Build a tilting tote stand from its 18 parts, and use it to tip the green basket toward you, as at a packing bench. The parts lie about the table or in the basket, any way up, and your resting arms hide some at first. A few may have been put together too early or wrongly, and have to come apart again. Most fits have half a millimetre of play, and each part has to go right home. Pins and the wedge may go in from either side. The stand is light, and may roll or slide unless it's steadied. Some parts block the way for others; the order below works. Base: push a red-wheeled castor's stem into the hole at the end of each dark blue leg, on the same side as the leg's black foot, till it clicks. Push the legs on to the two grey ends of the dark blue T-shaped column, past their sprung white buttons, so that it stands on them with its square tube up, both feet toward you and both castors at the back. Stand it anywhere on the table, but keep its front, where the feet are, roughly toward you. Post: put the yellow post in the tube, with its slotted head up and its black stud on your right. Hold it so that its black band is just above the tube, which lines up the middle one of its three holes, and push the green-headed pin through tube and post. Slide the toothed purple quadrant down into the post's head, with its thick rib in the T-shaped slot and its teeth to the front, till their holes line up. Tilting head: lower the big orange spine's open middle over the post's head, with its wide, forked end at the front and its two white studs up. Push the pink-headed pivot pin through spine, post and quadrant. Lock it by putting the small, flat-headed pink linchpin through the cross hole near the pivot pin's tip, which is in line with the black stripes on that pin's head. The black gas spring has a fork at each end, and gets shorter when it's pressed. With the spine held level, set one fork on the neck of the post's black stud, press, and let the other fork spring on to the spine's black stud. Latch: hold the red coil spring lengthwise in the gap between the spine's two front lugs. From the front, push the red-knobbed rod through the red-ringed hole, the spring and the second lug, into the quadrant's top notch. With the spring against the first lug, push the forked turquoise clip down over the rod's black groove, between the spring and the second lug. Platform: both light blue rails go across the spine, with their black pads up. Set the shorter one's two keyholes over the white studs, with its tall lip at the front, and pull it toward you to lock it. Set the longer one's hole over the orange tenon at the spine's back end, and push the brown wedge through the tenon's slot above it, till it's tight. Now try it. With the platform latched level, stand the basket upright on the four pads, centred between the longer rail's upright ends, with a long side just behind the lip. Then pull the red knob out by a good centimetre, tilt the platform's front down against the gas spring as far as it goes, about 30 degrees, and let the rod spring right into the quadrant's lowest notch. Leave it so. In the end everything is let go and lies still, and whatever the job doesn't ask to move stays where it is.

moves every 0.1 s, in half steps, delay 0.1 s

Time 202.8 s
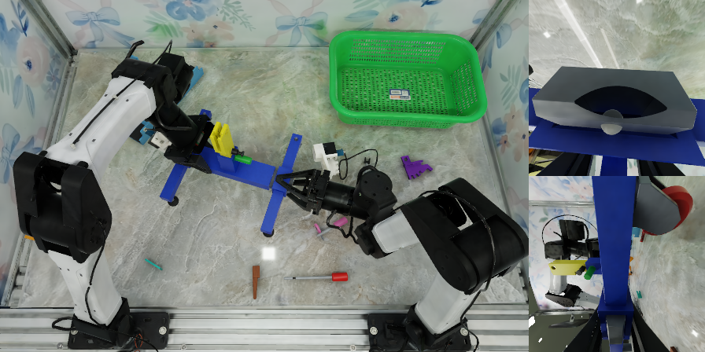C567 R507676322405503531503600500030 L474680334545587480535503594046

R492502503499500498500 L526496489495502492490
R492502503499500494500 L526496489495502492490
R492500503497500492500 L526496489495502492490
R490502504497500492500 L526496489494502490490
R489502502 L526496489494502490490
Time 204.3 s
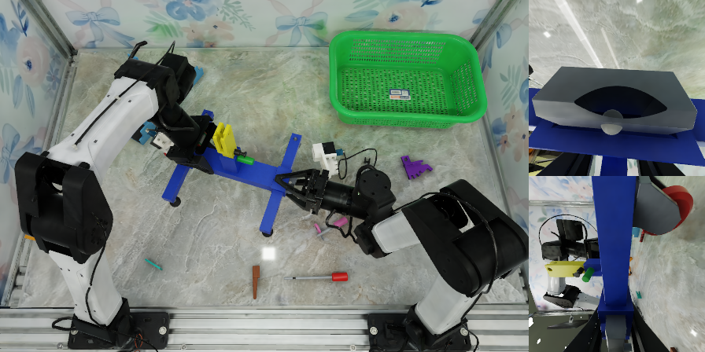C567 R507676322405505531505600499030 L475680334545587480535503594046

R498504504 L492504505
R498504504 L492504505
R499502503 L492504505
L493504504
L493504504
L493504504
L495504503
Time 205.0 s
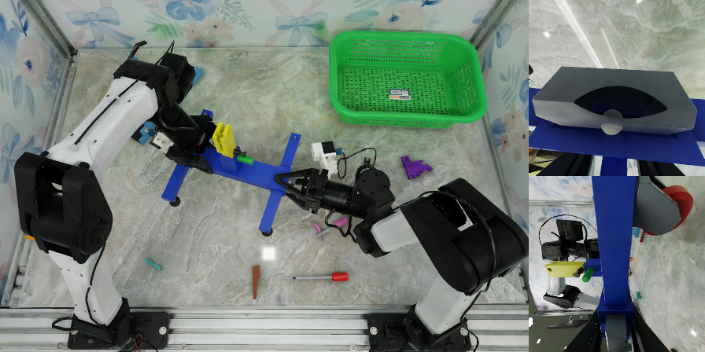C567 R506676322405505531505600500030 L474680334545587480535503594046

L495504503
L495504503
L495504503
L497504502
L497504502
L497504502
L497504502
L496502500
L496502500
L496502500
L496502500
L496502500
hold
R502502499500502500514
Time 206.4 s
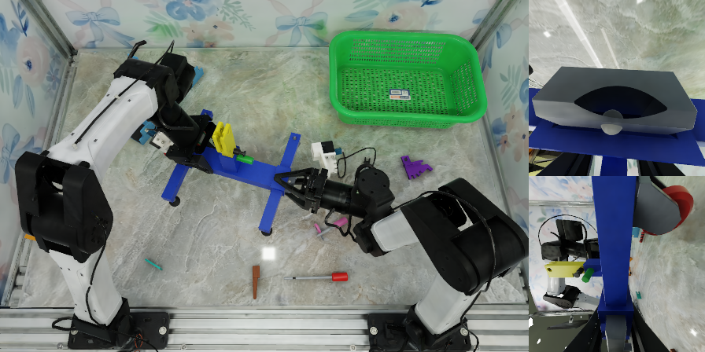C567 R506676322405505531505600499030 L474680334545587480535503594046

R502502499500502500513
R502502499498502501508
L501500506
L503500508
R501504497 L503500508
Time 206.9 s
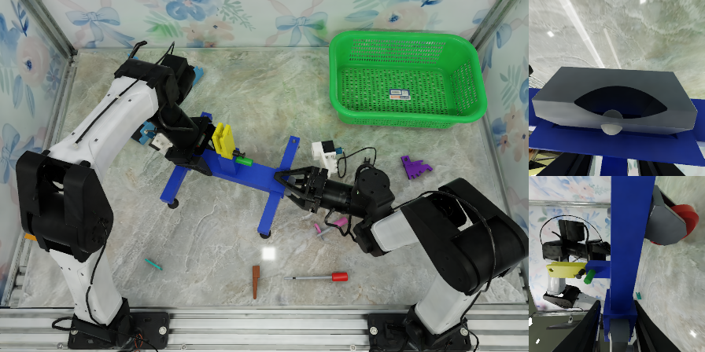C567 R506676323405504531505600500042 L474680333544587478535506594046

R501504497 L501500509
R501504497 L503500508
R499504498 L501500506
hold
hold
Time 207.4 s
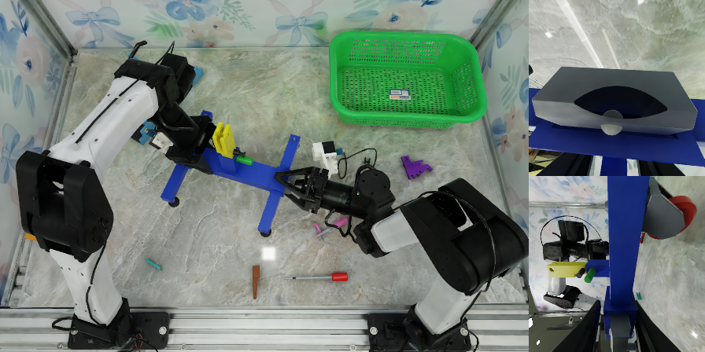C567 R506676322405504532504600499042 L474680334544587480535504594046

hold
hold
hold
R525502491
R544502484
R554498480
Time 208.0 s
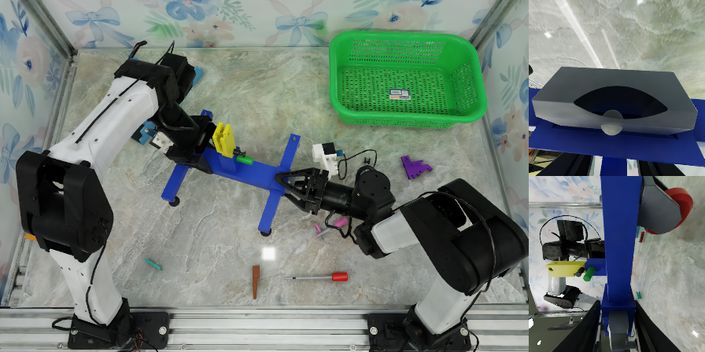C567 R509679321406506533505600496042 L474680334544587480535504594046

R539484487506496501500
R529480486508494502500
R525478484508492502500
R528478485508494502500
R524480485508494502500
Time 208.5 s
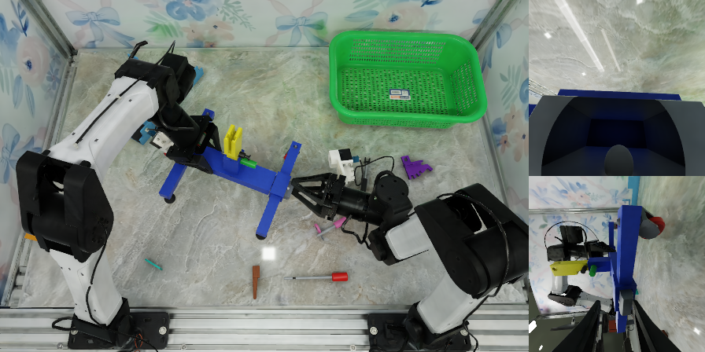C567 R516678320406507534505600495043 L474680334545587480535503593046

R519486486507494500500
R519488486507494500500
R519486488507494500500
R519488488507494500500
R514488489507494500500
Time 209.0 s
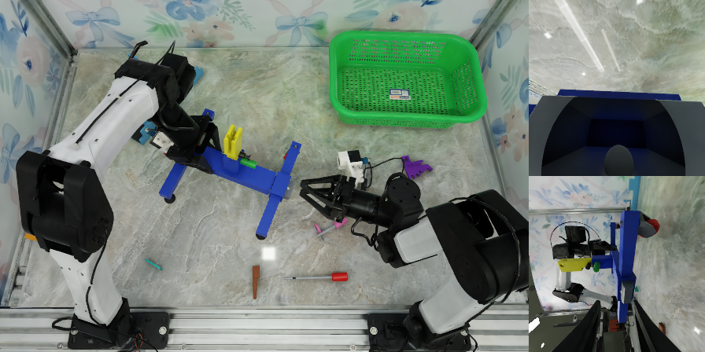C567 R520677318406506533504600495043 L474680334544587480535503593046

R510490489507496500500
R505488492507496500500
R503488493509496499500
R502486496509496499500
R502488496509496499500
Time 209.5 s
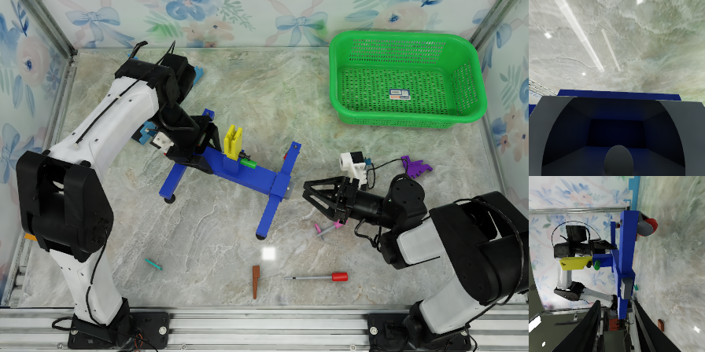C567 R521677317406506533504600495043 L474680334544587480535504593046

R502492496504498500500
hold
hold
hold
R500504500
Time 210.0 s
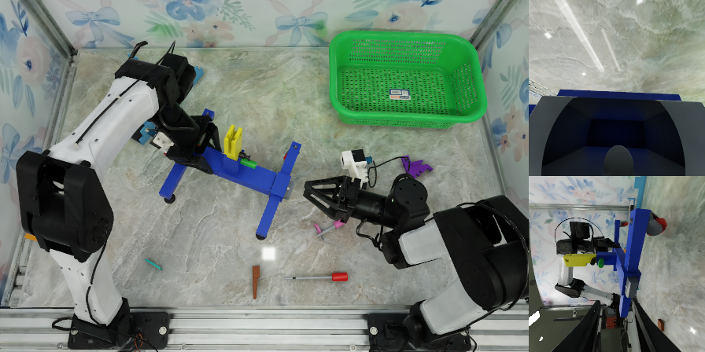C567 R521676317405504532504600499043 L474680334544587480535504593046

hold
hold
hold
R510490505 L517520508500496496490
R521480511 L532544518501492490490
R528472515 L545562531501490487490
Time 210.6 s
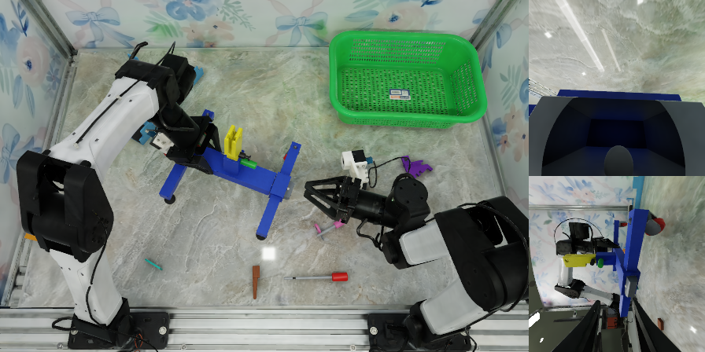C567 R522675317405505532505600498043 L474682334544587480534504594046

R526472515 L555568539503488482490
R515480512 L553552540503490482490
R504490507 L549546538504492481490
R498496501 L545536533504492481490
R498498504 L542534530503494479490
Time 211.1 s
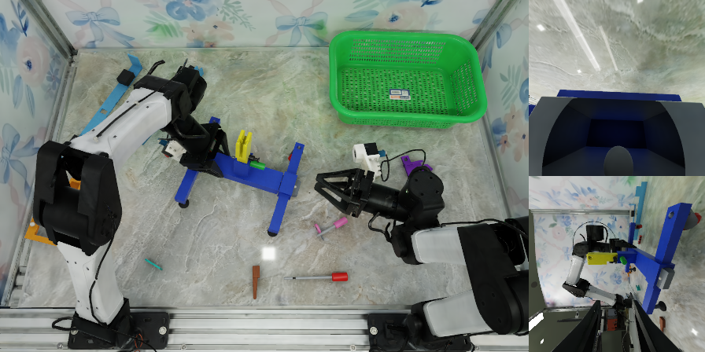C567 R527671319406505533504600498043 L478693337547587482529504596046

R498494504 L538528523503496482490
R499492506 L536526520503498482490
R499492506 L531522516502498485490
R499492506 L530520514502500485490
R499494506 L530522514502500485490
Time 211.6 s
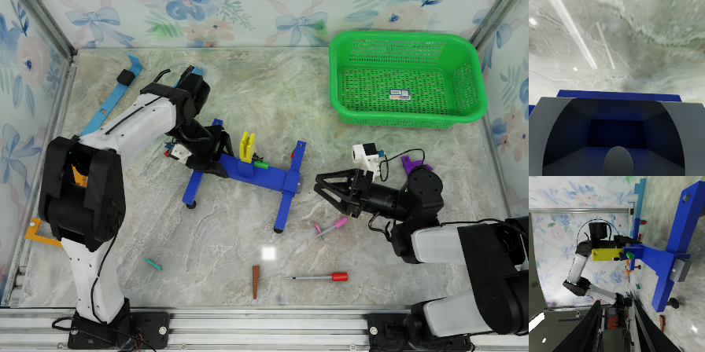C567 R526672319405505532505600497043 L480698339549586484526503597046

R499498503 L529522513502502485490
L526524512502502485490
L525522510501500487490
L522520510503500489490
L520516509501502490490
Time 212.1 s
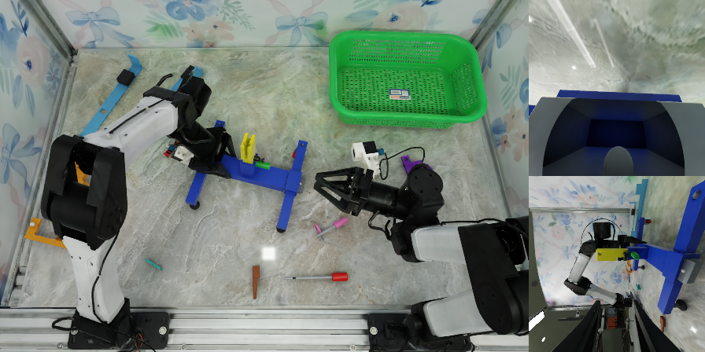C567 R526671319405505532504600498043 L482700340551585485526501597046

L519514507499502491490
L517514508499500491490
L517514508500500493490
L514512508
L509508504
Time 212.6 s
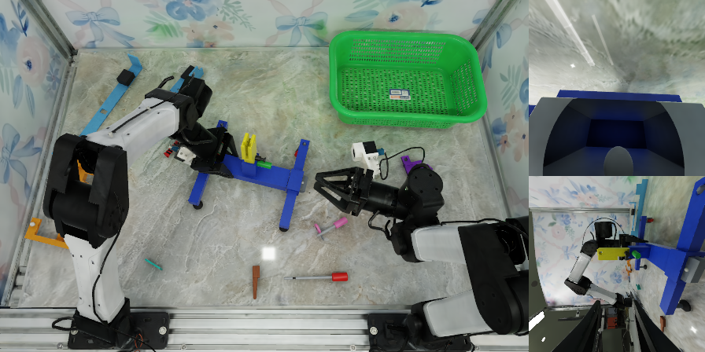C567 R526671319405505532504600498043 L483701340554583485526500597046

L506504501
L503504501
L501504502
L501504502
L501504502
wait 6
L500504500500502500514
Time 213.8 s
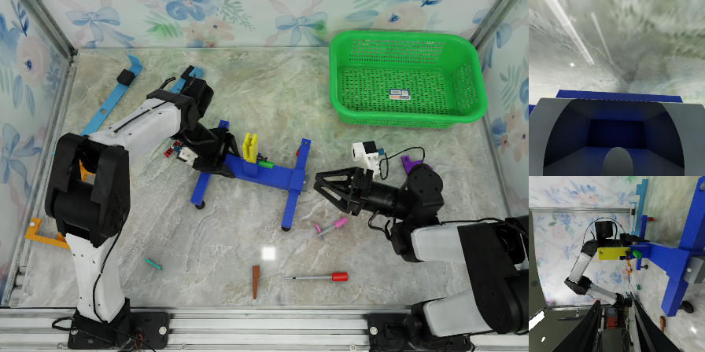C567 R526671319405505532504600498043 L484701340555582485526500597046

L500504500500500500514
L500502500500500500513
L488512500501500509500
L486514500500500512500
L486514500500500512500
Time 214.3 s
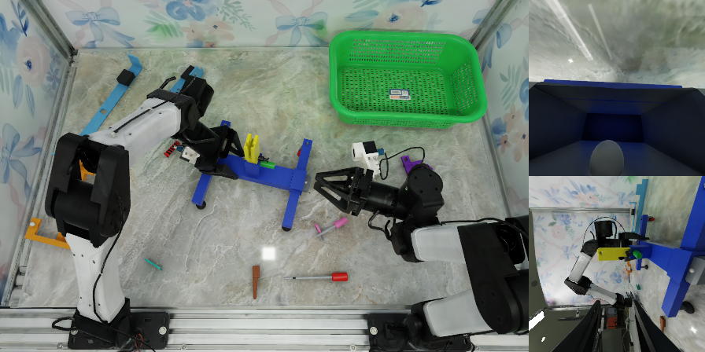C567 R526671319405505532504600498043 L486700341559579485526499597059

L486514500500500512500
L486514500499500510500
L487512499501500509500
L487510499500500507500
L489506497
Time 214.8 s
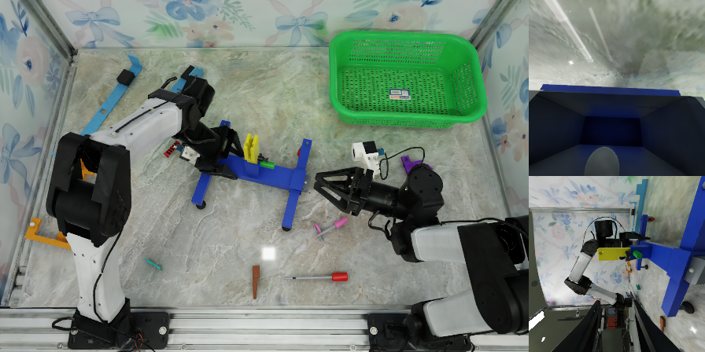C567 R526671319405505532504600498043 L486701341557581485526499596059

L491504496
L492504495
L493502497
L495502496
L497500495
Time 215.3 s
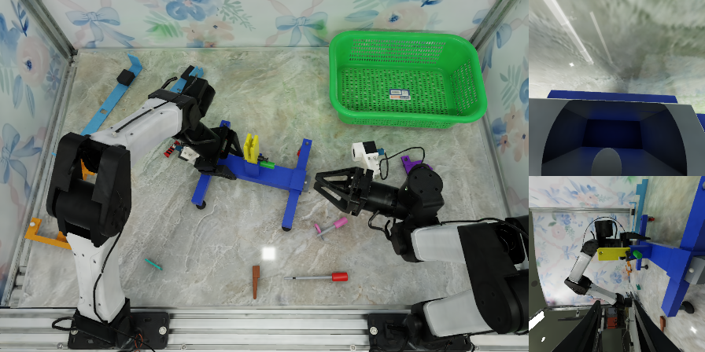C567 R526671319405505532504600498043 L485701341555582486526499596059

L498500497
hold
hold
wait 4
R492504505513498494500 L490472504
R484510512528496487500 L478444507
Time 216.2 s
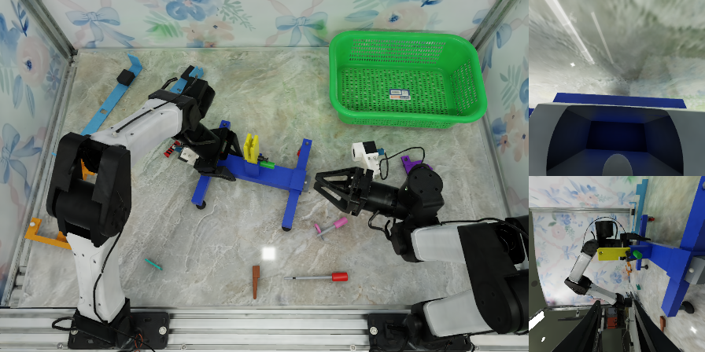C567 R526671319405505532505600499043 L484702340555582485527500596059

R487508513526496489500 L479442508
R482508513529496486500 L479420508
R482510513533496484500 L482404497505500497500
R482512513528496485500 L484402493505500497500
R483514515528496485495 L490392485507500496494
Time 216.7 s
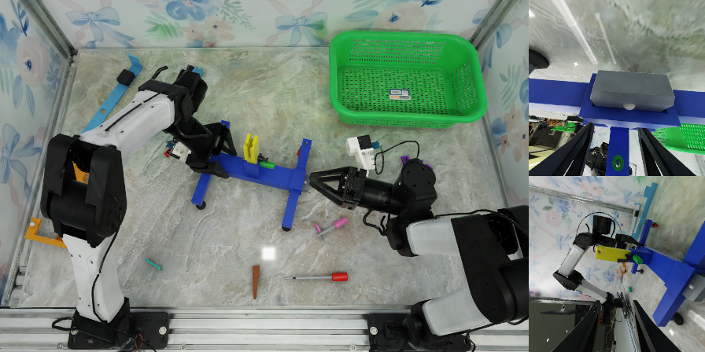C567 R524672321405506529511598516043 L481695340554582482527503596059

R485516514528498485495 L494392471506500494494
R483516515528496485500 L496392463503500493500
R483518515530496484500 L507386465505500492500
R483516518533496484500 L518384468505502492500
R482516516530496484500 L522388472505500492500
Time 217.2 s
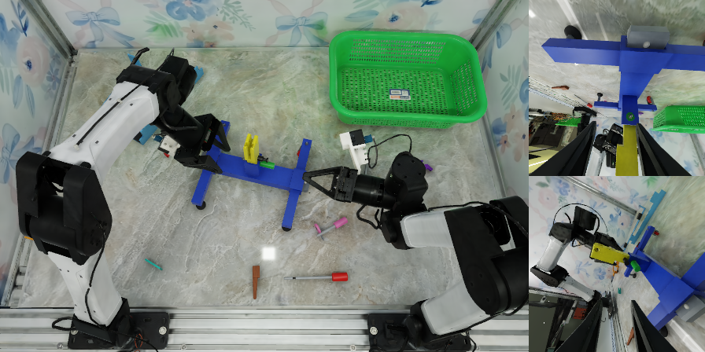C567 R521675324404509528518592535038 L479679335554582483527502596053

R482516516530496484500 L547412492502502492500
R482516516530496484500 L567438510500500488500
R483518515530496484500 L577458525498500489500
R482520516534494483494 L556488517493498493500
R478522518538492481494 L529498508491496496500
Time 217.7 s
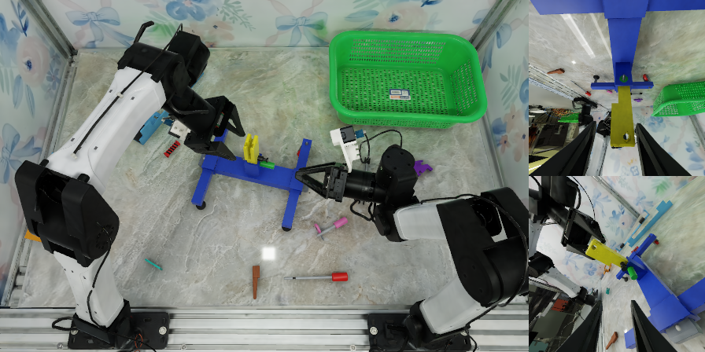C567 R517677326404512526525579555036 L490666337558580484531496595053

R475522520542490481495 L510494501493494497500
R475522520544490480500 L507488503497494495500
R476524518546490479500 L508488505500494496500
R476524518545490477500 L508488505500496496500
R483520511532492483500 L506488506
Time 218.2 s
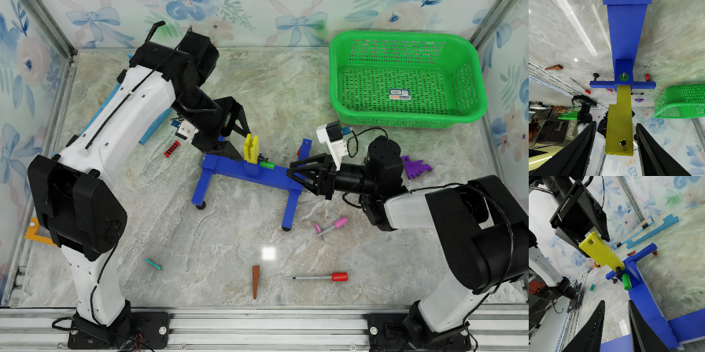C567 R513680330404515524528560575031 L491667336558580482530500595053

R486520511528492485500 L504490507
R486522508525492484500 L503494505
R483520511524492485500
R487516506517494489500
R488516507515494490500
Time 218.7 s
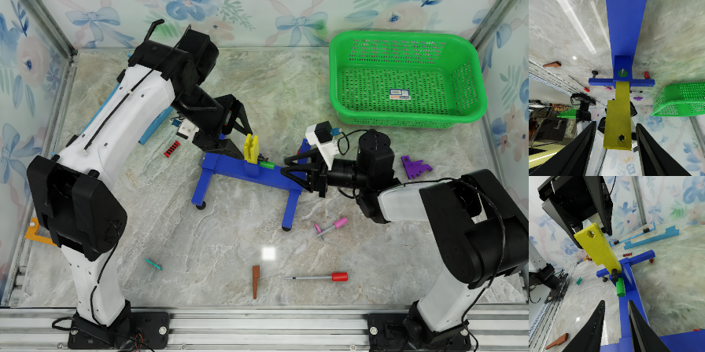C567 R511682333404518523528541587031 L492665336559579483529499596053

R488518507517494489500
R485516510519492488500
R485514507517492489500
R490514504511494491500
R494514499503498493500
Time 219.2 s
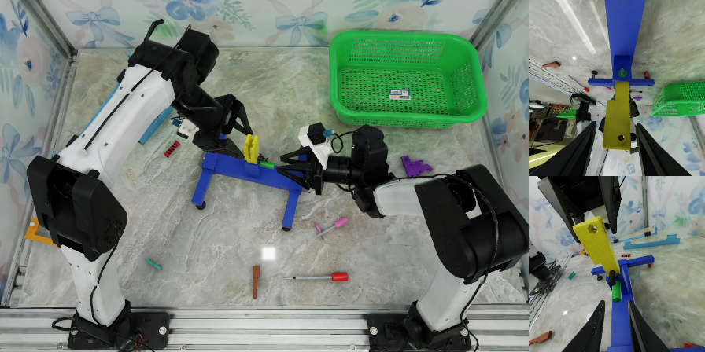C567 R509683335404520521526527593031 L492665337559579483529499596053

R496512498
R496510498
R496510498
R496508498
R497504499
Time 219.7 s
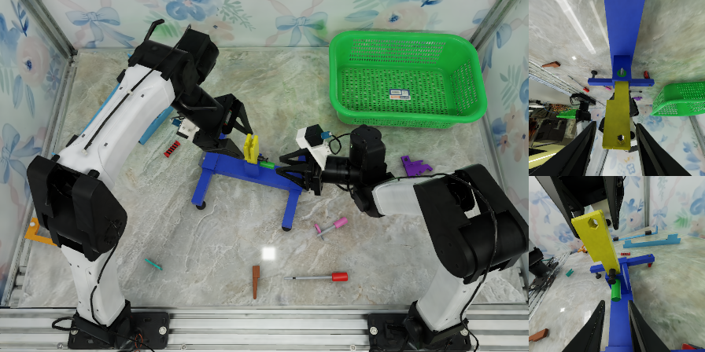C567 R508684334405522521526525593031 L492665337559579483529499596053

hold
hold
hold
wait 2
R488502503 L506510499500498500500
R479504504499498498500 L512516497
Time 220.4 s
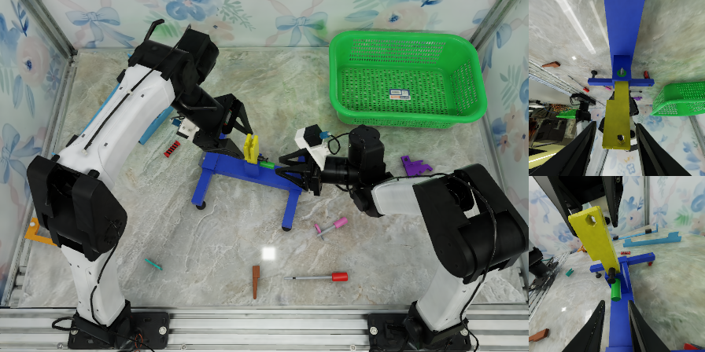C567 R508685334405522521526526593031 L492665337559579484529498596053

R477504505 L512522497497496499500
R480502506 L510522494
R484504505 L512518493
R486506504 L512514493
R486506504 L513514490
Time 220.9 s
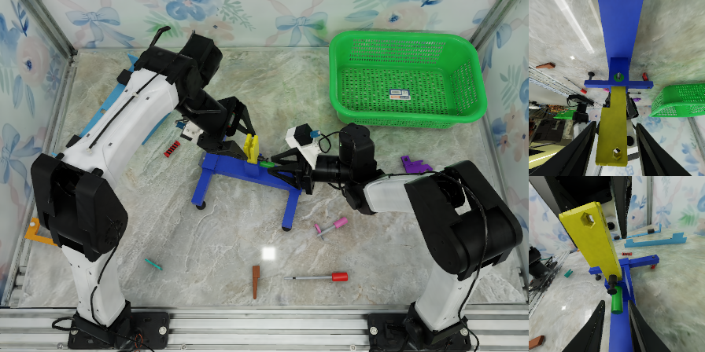C567 R503686335405523519525525593031 L494668337560579484528498596053

R487504506 L511516491
R485502507 L510516489
R490498506 L506510491
R494496506 L505506492
R499494506 L502504492
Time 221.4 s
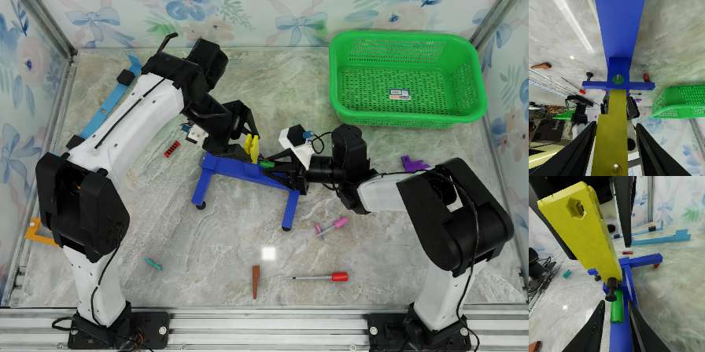C567 R501687335405524519525526593031 L495671337560578484528498596053

R500494504 L499502491
R500494504 L498504489
R499494503 L498504489
R499496503 L499500491
R501496502 L501494494
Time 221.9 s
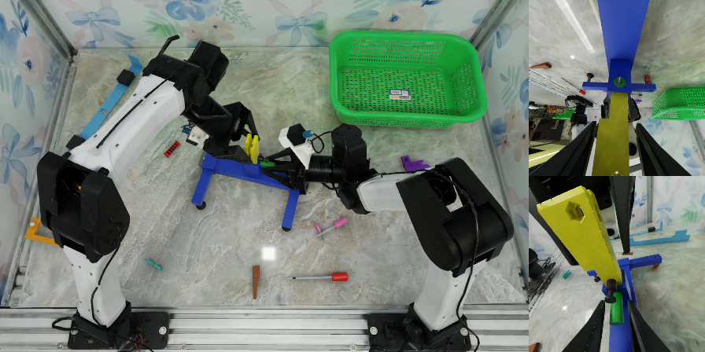C567 R501687336405524519526526593031 L496672336560578483527500596053

L501492497
L499492498
L499492498
L498492501
L498494501
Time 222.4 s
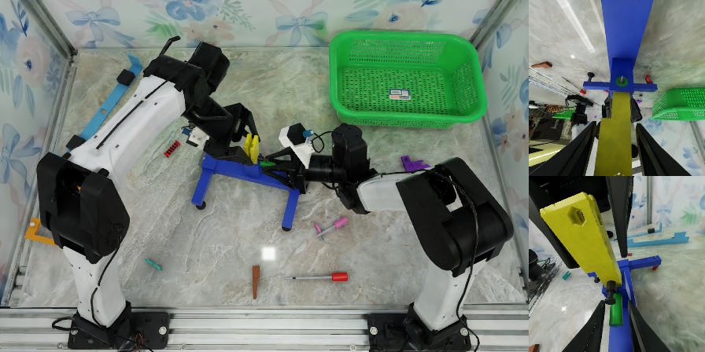C567 R501686336405523520526526593031 L496672336560578483527500596053

hold
hold
hold
L500500500500500500460
L500500500500500500460
L498500501500500500467
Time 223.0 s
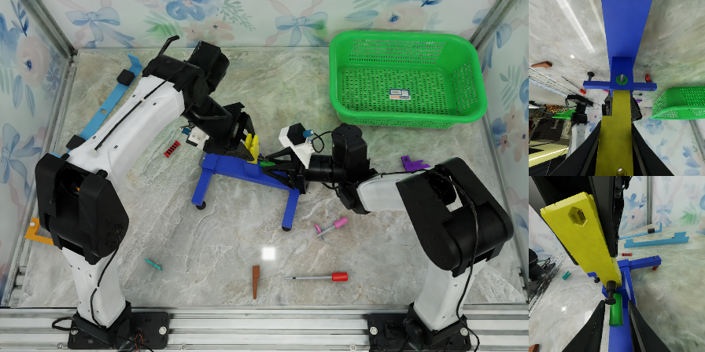C567 R501686336405523520526526593031 L496671336560578484527499596033

L498500501500500500469
L500500500500500500469
L500500500500500500469
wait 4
R500502500500500500469
R500502500500500500469
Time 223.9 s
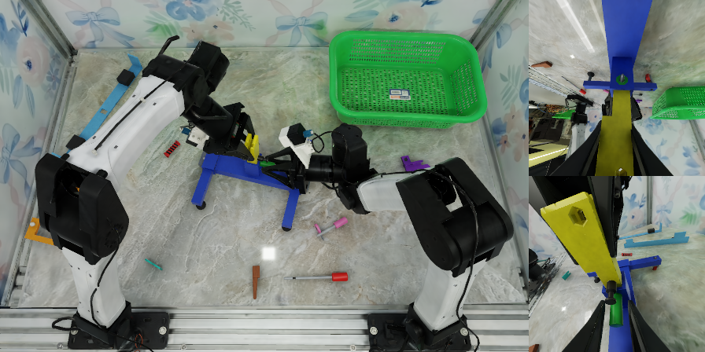C567 R501686336405523520526526593014 L496671336560578484527500596033

R500502500500500500487
R500502500500500500487
R500500500500500500486
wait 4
R510500496
R518500496497502499490 L500500500
R525500491 L497502502
R530500488 L495502503
R533502489 L497502502
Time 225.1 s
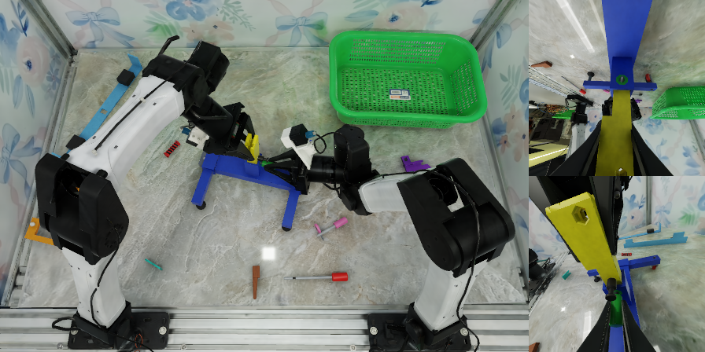C567 R503686335405523520526526593014 L496671336560578484527499596033

R533502489
R530502488
R530502488
R522500491
R521500492
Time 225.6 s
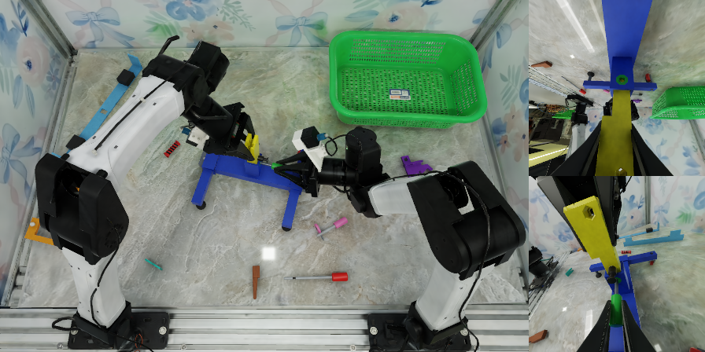C567 R507686334405522520526527593014 L496671336560578484527499596033

R521500492
R524500490
R519500493
R513500494
R507498496
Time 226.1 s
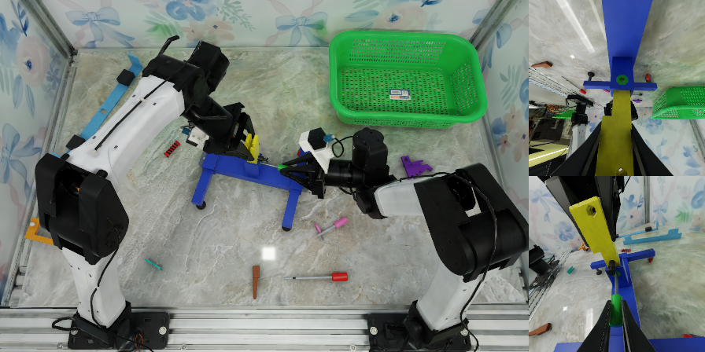C567 R510687333405523520526527593014 L496671336560578484527499596033

R504498495
R504498495 L502500499
R501496494 L503500498
R500496496 L503500498
R499494498 L503500498
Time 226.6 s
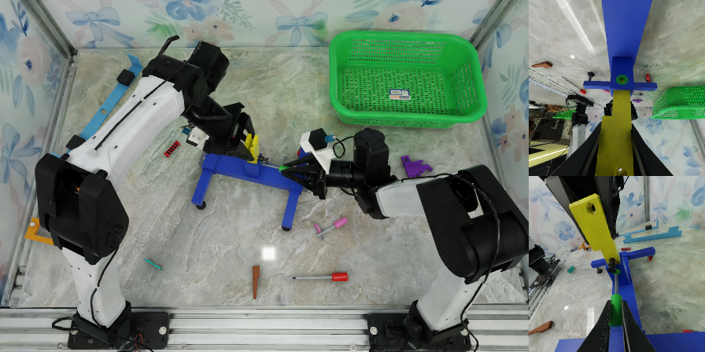C567 R511687333405524520526528592014 L496671336560578484527499596033

R497494499 L503500498
R497492502
R497492502
R497494502
R499494503
R499494503
R499494503
R499496503
R499498503
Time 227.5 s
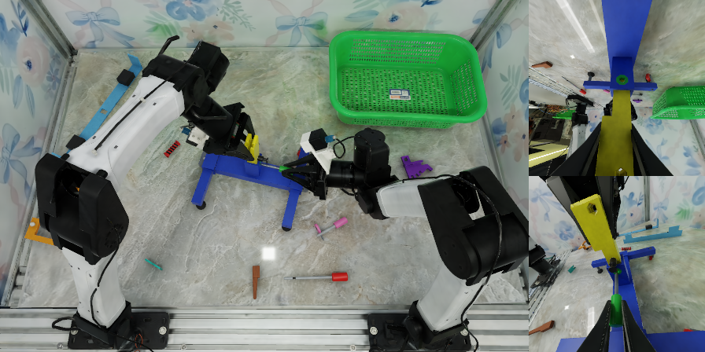C567 R511687332405524520526528592014 L496671336560578484527499596033

hold
hold
hold
hold
hold
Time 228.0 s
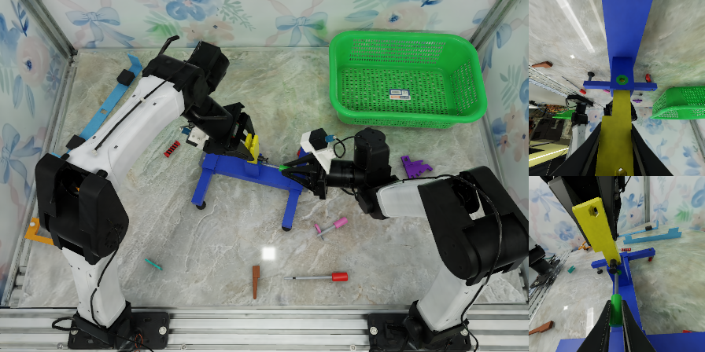C567 R511686333405523520526527593014 L496671336560578484527500596033

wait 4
L500496500
L500490500
L500486500
L500480500
L500476500
L500476500
L500482500
L500488500
L500492500
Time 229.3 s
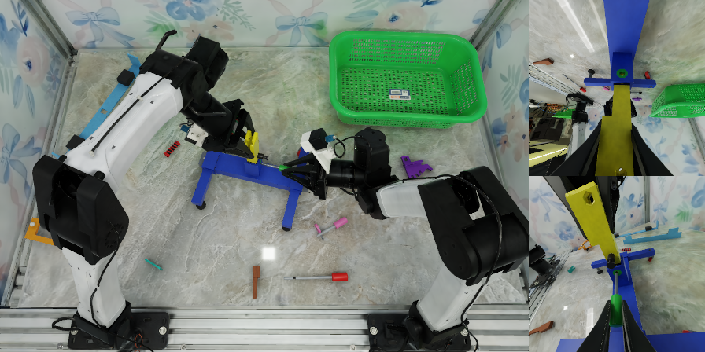C567 R511686333405523520526527593014 L496668336560578484527499596033

L500494500
L500494500
L500496500
hold
hold
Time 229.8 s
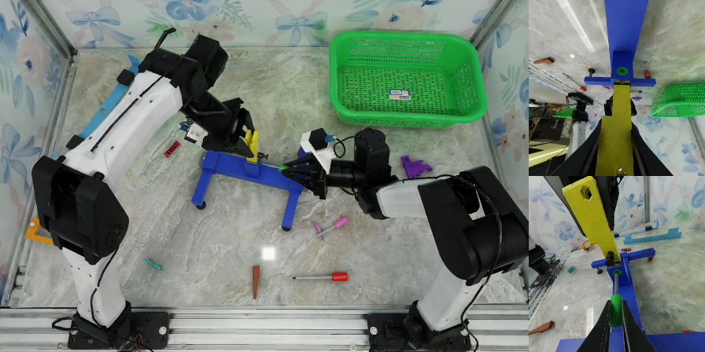C567 R511686333405523520526527593014 L496667336560578484527499596033

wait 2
L501504502
L501506502
L501506502
R498502501501500502490 L501506502
R495500503503500505490 L501506502
R490500504503500505490 L501506502
R489496505 L501506502
R484494505 L500506500
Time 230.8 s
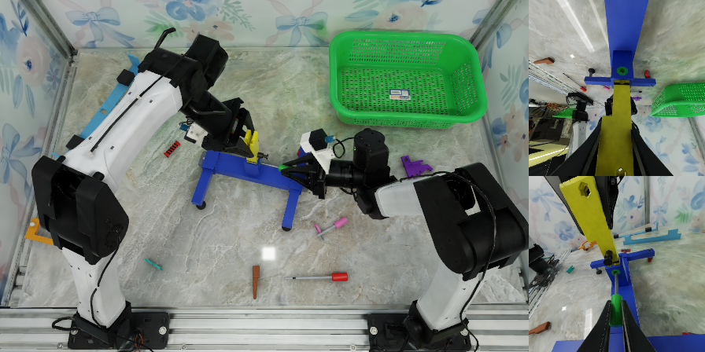C567 R511687333405522520526525593014 L496667336560578484527499596033

R482496504 L500506500
R486498504 L500506500
R492498503 L500504500
R494498501 L502504499
R496498500 L502504499
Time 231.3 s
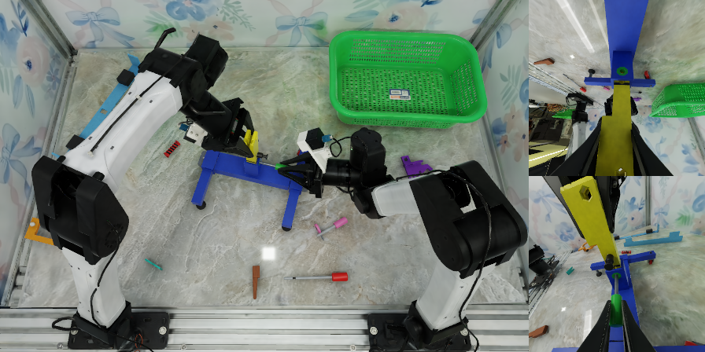C567 R509687334404521520525525593014 L495668336560579484527499596033

R496498500
R497498502
hold
hold
hold
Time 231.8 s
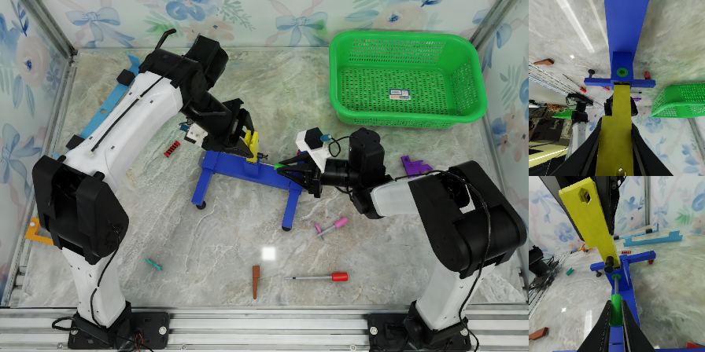C567 R508687334404521520526526593014 L495668336560579484527499596033

hold
L502500499500500500514
hold
hold
L500500500500500500491
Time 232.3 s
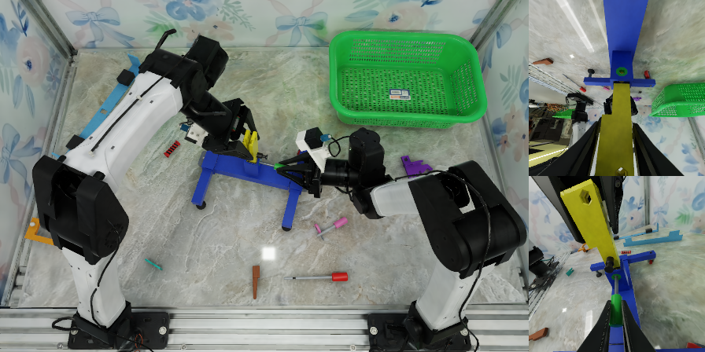C567 R508687334404521520526527593014 L496668336560578484527499596045

L497500499501500502491
L497502499501500502495
hold
hold
hold
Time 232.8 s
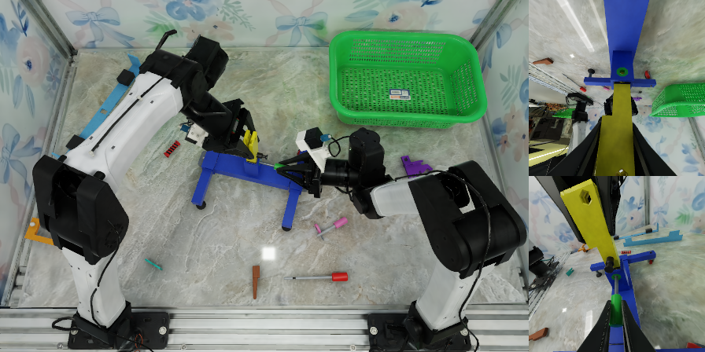C567 R508687334404521520526527593014 L496668336560578484527499596037

R494496501516500495490 L500498500
R488494503530500491490
R481490507542500488490 L502496499
R481488512548500486490 L502496499500502500500
R483492511551500487490 L502496499
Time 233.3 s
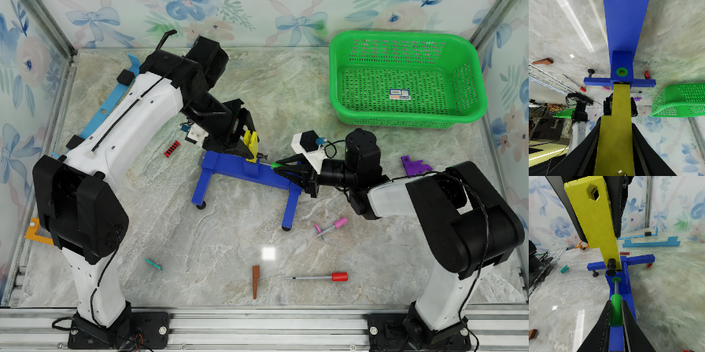C567 R506687334405522523526515595014 L496668336560578484527499596037

R486496511551502487490 L501494502501502497500
R485500507523502495490 L501494502
R483504503497502502490 L501494502
R481504500475500509490 L501494502
R479502497462500512490 L501496502499498498500
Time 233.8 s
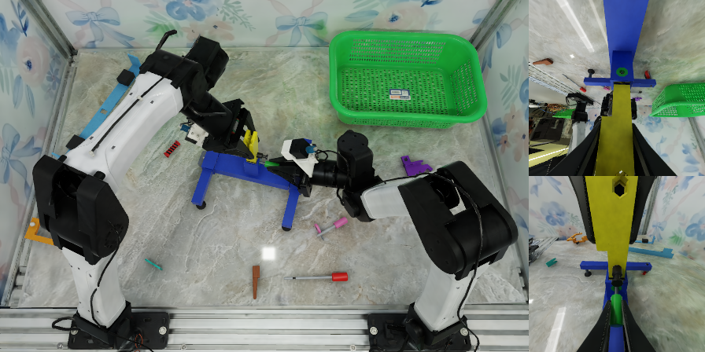C567 R502687336406522526527500596014 L496668336560578484527499596037

R485502495468500508490 L500496500
R486500497469498507490 L502496499
R486498500469498507490 L503496498499500498500
R485496502469498507490 L505496497
R488496500477498505490 L503498498
